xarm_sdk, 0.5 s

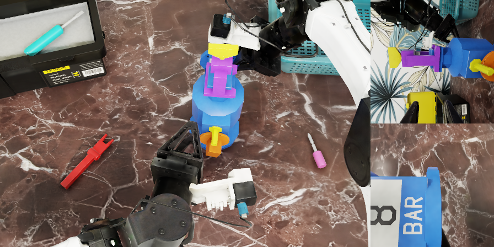R 470 -94 98, 4 56 -83, 100 -10 -2, 9. L 270 -3 220, 95 -28 -15, -16 -2 -99, 33. Camera 7 -2 857, 41 1 -91, 0 -100 -1
right.set_servo_cartesian([469.9, -93.7, 97.8, -178.9, -34.1, 83.9])
right.set_gripper_position(81)
left.set_servo_cartesian([270.2, -3.4, 219.5, -98.6, -3.6, -105.8])
left.set_gripper_position(301)

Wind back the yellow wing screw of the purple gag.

right.set_servo_cartesian([469.6, -96.8, 97.1, -178.3, -33.6, 83.2])
right.set_gripper_position(0)
left.set_servo_cartesian([292.9, 8.6, 259.9, -121.5, -30.8, -120.9])
left.set_gripper_position(311)
